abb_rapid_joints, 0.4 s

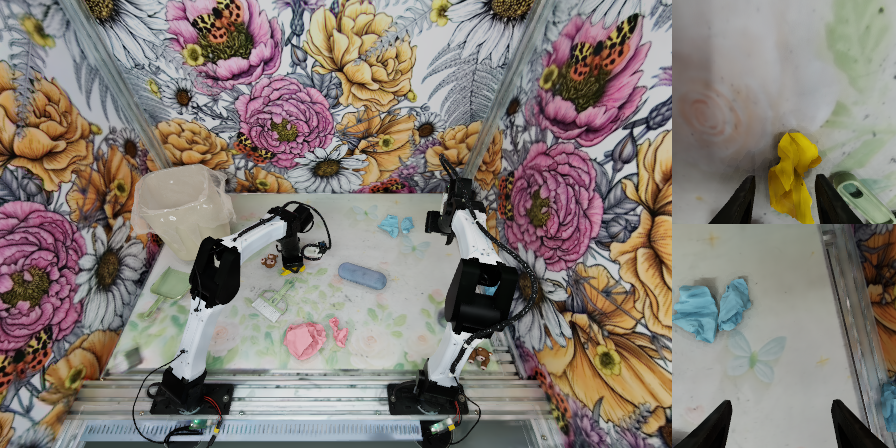R joints -13 105 91 -46 0 -1, 450 -404 156, 48 -11 -87, -20 -98 1, 71. L joints -30 135 114 -68 0 48, 397 75 22, 0 0 -100, -98 -20 0, 43. Camera -130 -72 878, 64 0 -77, 0 -100 0
T_ROB_R: MoveAbsJ [-12.8,104.9,90.5,-45.8,-0.2,-0.8], vmax, fine, tool0;
T_ROB_R: g_MoveTo 71.0;
T_ROB_L: MoveAbsJ [-29.8,135.4,113.8,-67.9,-0.3,48.3], vmax, fine, tool0;
T_ROB_L: g_MoveTo 43.3;

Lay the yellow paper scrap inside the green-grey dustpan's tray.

T_ROB_R: g_MoveTo 70.4;
T_ROB_L: MoveAbsJ [-29.7,135.5,111.5,-65.6,-0.2,48.4], vmax, fine, tool0;
T_ROB_L: g_MoveTo 43.2;
